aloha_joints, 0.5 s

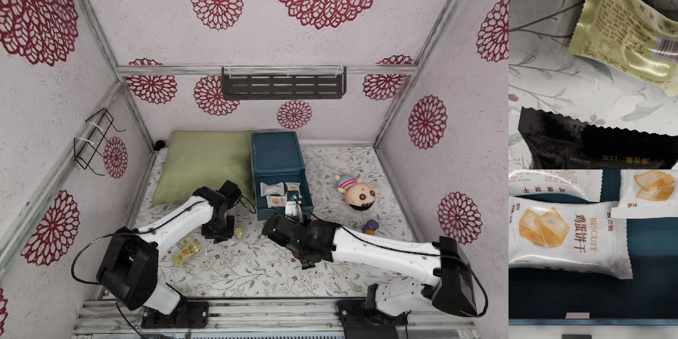R joints 66 82 64 -45 42 54, 234 -52 197, 76 3 -65, 4 -100 0, 41. L joints -32 87 61 -62 -2 -32, 226 174 104, 6 1 -100, 1 -100 -1, 40. Camera -128 58 885, 64 0 -77, -1 -100 -1
[-0.556, 1.516, 1.065, -1.086, -0.037, -0.566, 0.43, 1.147, 1.438, 1.112, -0.778, 0.730, 0.937, 0.43]

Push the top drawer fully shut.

[-0.627, 1.474, 1.212, -1.246, 0.015, -0.291, 0.40, 1.150, 1.438, 1.112, -0.778, 0.738, 0.937, 0.43]
